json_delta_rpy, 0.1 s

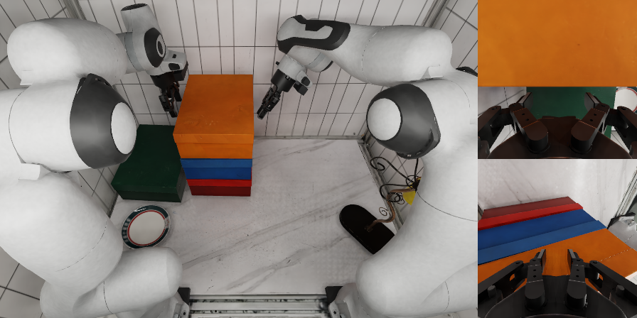R 578 -24 304, -31 52 -80, -93 2 37, 36. L 586 284 324, 1 -13 -99, -100 3 -2, 81. Camera -125 57 881, 64 0 -77, 0 -100 -1

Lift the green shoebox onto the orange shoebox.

{"right": {"position": {"x": -5.2, "y": -2.7, "z": 13.0}, "rotation": {"roll": 0.2, "pitch": -2.8, "yaw": 1.3}}, "left": {"position": {"x": 0.4, "y": 11.5, "z": -0.4}, "rotation": {"roll": 0.3, "pitch": -1.1, "yaw": -2.3}, "grip": 0.90}}
